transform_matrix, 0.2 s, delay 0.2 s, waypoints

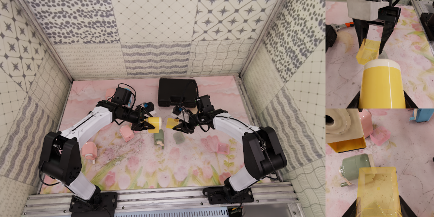R 314 -82 120, 17 76 -63, 97 -24 -3, 46. L 297 36 179, -4 -82 -58, -100 1 6, 47. Camera -100 9 906, 55 -3 -84, -5 -100 0
right matrix: 0.176 0.970 0.166 0.314 0.603 -0.239 0.761 -0.082 0.778 -0.034 -0.627 0.120; gripper: 0.046
left matrix: 0.047 -0.998 -0.044 0.297 -0.577 0.009 -0.816 0.036 0.815 0.064 -0.576 0.179; gripper: 0.047

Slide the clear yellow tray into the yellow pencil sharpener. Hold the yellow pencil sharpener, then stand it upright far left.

right matrix: 0.168 0.973 0.159 0.312 0.594 -0.229 0.771 -0.081 0.787 -0.035 -0.616 0.129; gripper: 0.027
left matrix: 0.013 -1.000 -0.015 0.309 -0.542 0.005 -0.840 0.034 0.840 0.019 -0.542 0.196; gripper: 0.029
